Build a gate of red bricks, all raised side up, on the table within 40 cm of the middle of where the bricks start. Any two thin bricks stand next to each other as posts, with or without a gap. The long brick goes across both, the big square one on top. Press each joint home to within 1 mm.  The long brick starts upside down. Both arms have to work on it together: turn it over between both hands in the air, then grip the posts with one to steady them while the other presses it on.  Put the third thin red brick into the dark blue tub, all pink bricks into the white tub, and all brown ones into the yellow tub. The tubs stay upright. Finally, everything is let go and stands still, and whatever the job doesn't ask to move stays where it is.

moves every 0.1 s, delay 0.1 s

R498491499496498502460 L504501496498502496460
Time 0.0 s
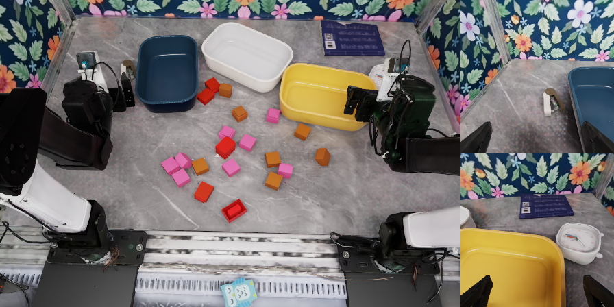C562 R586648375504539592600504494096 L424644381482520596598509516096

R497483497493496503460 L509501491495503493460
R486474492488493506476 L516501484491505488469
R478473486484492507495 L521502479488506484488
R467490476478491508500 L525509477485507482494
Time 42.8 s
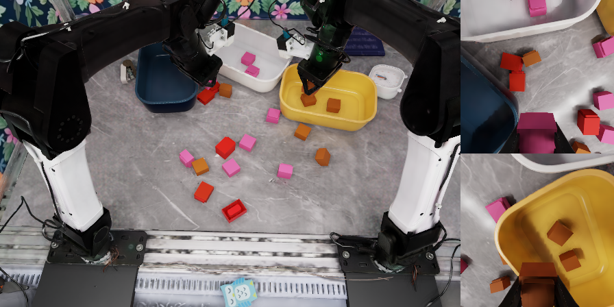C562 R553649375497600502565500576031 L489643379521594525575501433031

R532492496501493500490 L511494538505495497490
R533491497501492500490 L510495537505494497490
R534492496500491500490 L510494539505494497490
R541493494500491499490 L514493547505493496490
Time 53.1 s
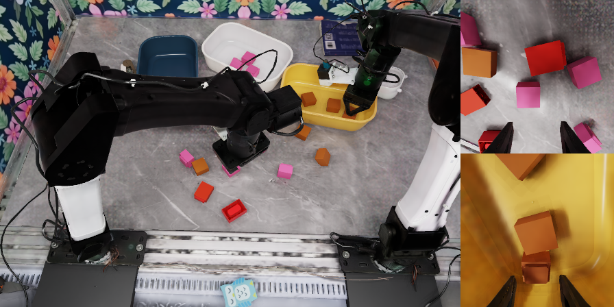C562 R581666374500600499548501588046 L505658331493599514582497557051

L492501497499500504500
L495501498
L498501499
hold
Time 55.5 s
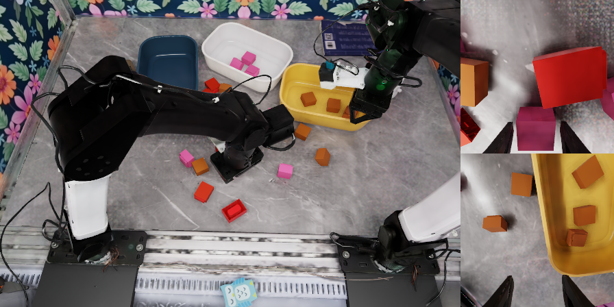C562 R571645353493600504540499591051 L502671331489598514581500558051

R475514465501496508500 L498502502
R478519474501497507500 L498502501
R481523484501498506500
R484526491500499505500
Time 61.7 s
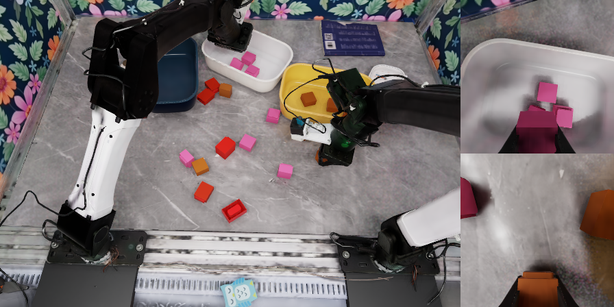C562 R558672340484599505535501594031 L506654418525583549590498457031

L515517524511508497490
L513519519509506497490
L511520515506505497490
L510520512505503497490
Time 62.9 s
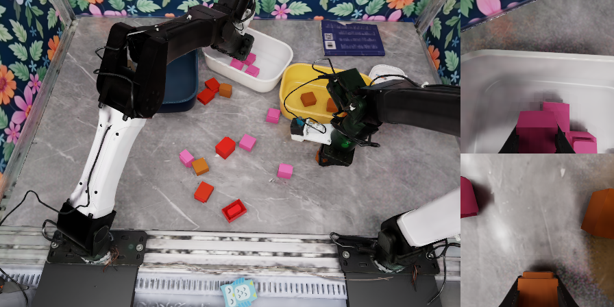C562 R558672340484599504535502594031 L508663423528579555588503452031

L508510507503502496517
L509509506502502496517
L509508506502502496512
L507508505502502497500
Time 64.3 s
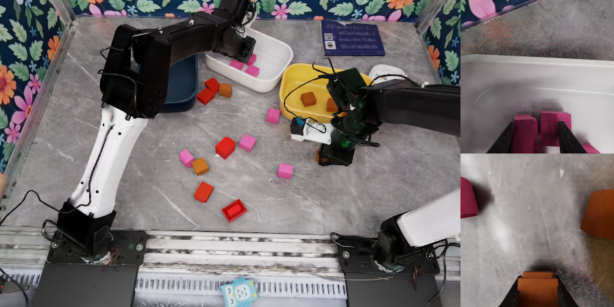C562 R558671340484599504535501594031 L510666425531577556587501450046

R502460509500506500490 L503453485500499500493
R504455511499511499490 L506432477501497499493
R506464509496515498490 L507433466502495498500
R509474508494518498490 L512438458503494498500
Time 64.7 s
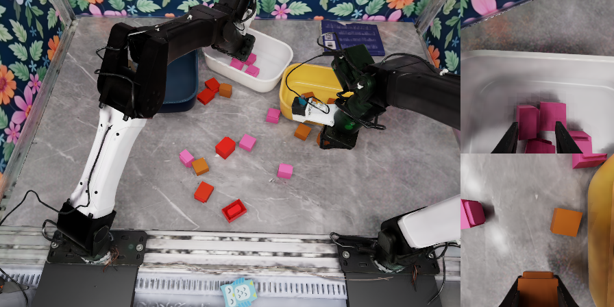C562 R557656347483598511540497592031 L510657420530579554587501451040

R511482507493519497490 L512455452502493498500
R510492503493515497490 L507473467501494499500
R509496507493514498490 L503483468501493499500
R509498510493515498490 L503484468502492498500
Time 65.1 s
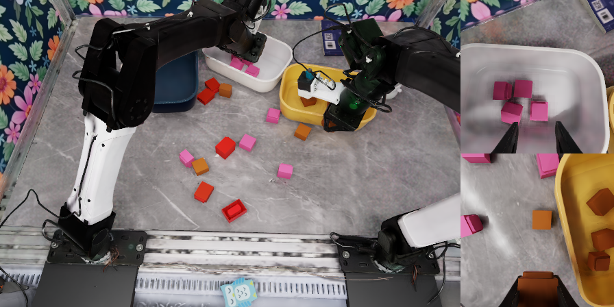C562 R558649350485598512552498586031 L515650408529579554588501452040

R508495518495517498490 L504481460503491498500
R506497515496514498490 L507472472505493496500
R507500516496515498490 L511468472507493495500
R508504518495516498490 L509471471507492495500
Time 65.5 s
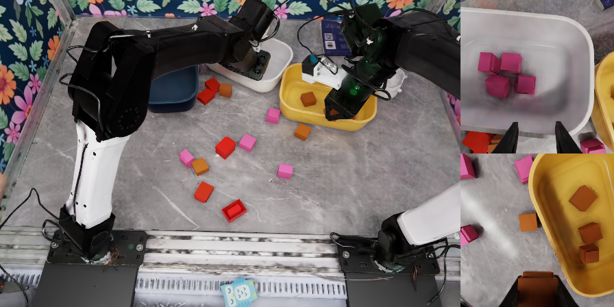C562 R559645356486598512563499578031 L516652395525581553589502455040

R509504525496518499490 L507476463505491497500
R508505519497514499490 L506477472505492497500
R508506520497514499490 L507477472505492496500
R507507523497515499490 L504479469505491496500
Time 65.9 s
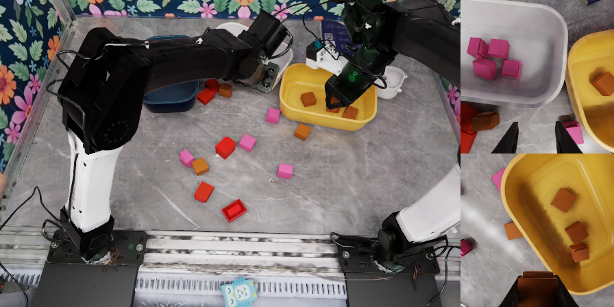C562 R561644362488598513573500569031 L520651384524580555591502458040

R507508530497517499490 L504480462504490497500
R507509522497514499490 L504478471504492496500
R508510521497515499490 L504480470504492496500
R508510522497516499490 L500486468504491497500
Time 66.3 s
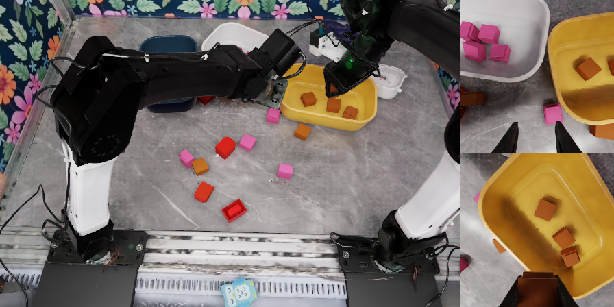C562 R562644370490598514581500559031 L523650373523579557592501461040

R508511529498518499490 L500490462503490498500
R508512522498514499490 L501488470503491498500
R508517521497516499490 L502497476503491498500
R508521524498518499490 L499508482503490498500
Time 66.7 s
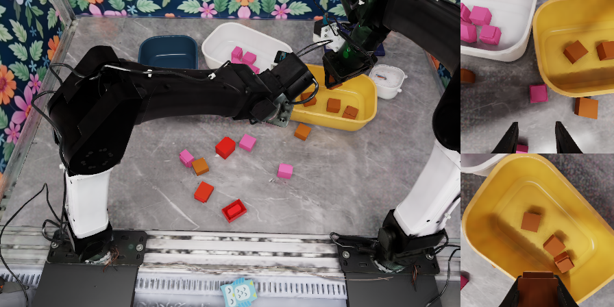C562 R563645377492599515588500547031 L526651362521579558593501464040

R508522526498518499490 L497515484503491499500
R508531528499521500490 L499516496503492499500
R508534529500522500490 L502516507504494498500
R507530525501519500490 L500512512503495499500
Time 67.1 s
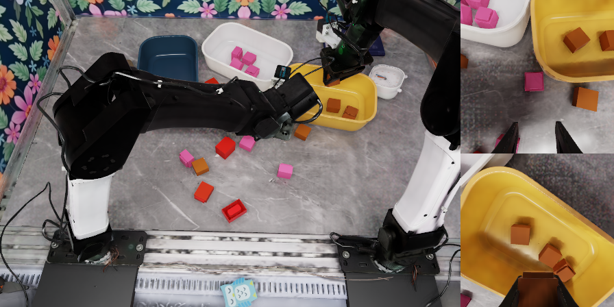C562 R564650383494599514595501532031 L526657358519579559595501469040

R506530521501514500490 L498505508503496499500
R505527517502510499490 L496498506503496499500
R505528515502507499490 L496495505503496499500
R505530511501505499490 L494496504502496500500
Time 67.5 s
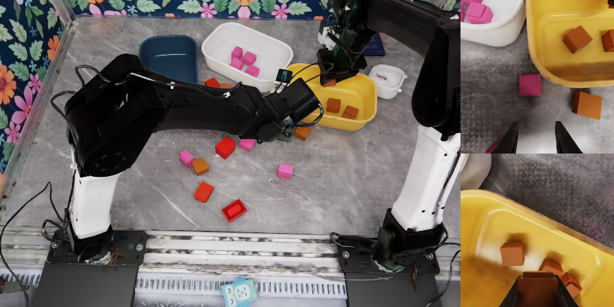C562 R565656388495599516598502520031 L528660359519578560595500469040

R505530507499504499490 L493497503502496501500
R506529504498503499490 L493497503502496501500
R506527503498503499490 L494497503502497501500
R506526501498503498490 L495498502
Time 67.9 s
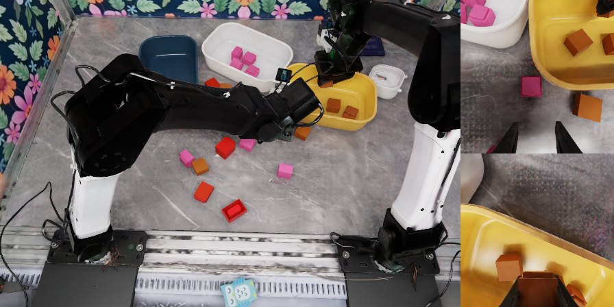C562 R565660390495598517598502518031 L528659359519577561596500471040

R506527500498502498490 L496498501
R506527500498502498490 L497499499
R506526499498502499490 L499498499
R506523500498502499490 L499498499
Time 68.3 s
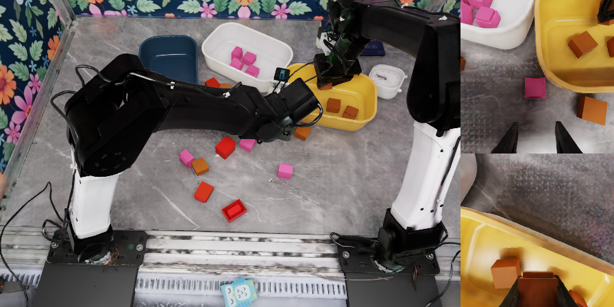C562 R565663391495598518598502517031 L527660360517577562596501472040

R505520500498502499490 L500497499
R505518500498502499517 L501497499
R505518499498502498517 L501497499
R505518498497502498512 L501497500
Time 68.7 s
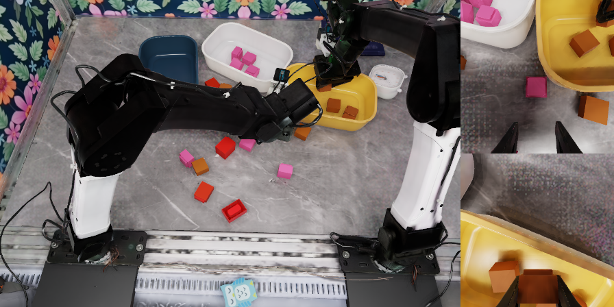C562 R565664391495598518598502517046 L526660360516577562596502472040

R506518498497502498500 L501497500
R505516498497501499500 L501497500
R504510498 L501497500
R502503500 L501497500
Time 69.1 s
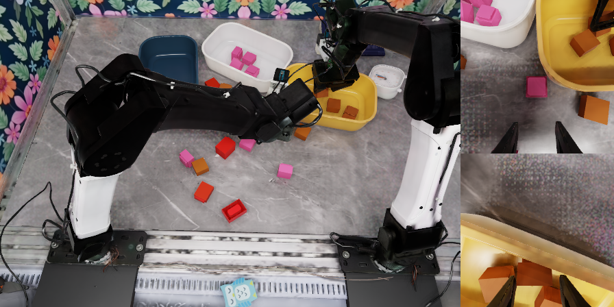C562 R566668390496599515599501516046 L526659360516577562596502472040

L501498500
hold
hold
hold
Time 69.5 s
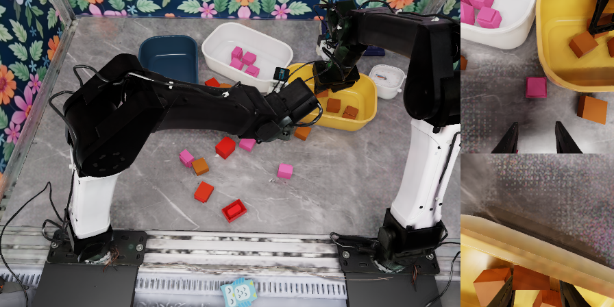C562 R566668390496599516599501516046 L526659360517577562596501472040

hold
L502509508
L503517515
L504518516
L506525516
L509527514
L511525514
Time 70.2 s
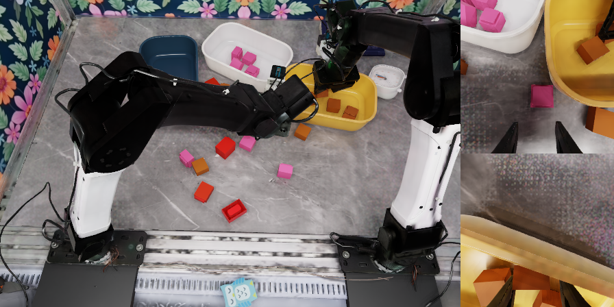C562 R566668390496599516599501516046 L526662364516576563597501474040

L511521514
L510517513
L510516511
L510516510
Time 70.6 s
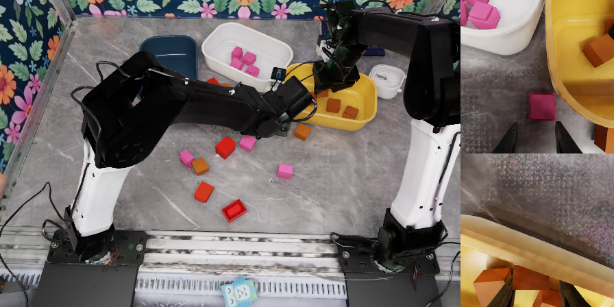C562 R566668390496599516599501516046 L527666367516576563597501474040

L509517509
L508518509
L507517508
L507515507
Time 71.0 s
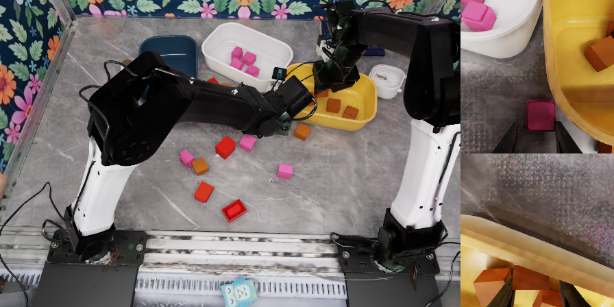C562 R566668390496599516599501516046 L528668369516576563596501474040

L506514505
L506513504
L506511503
L506511503
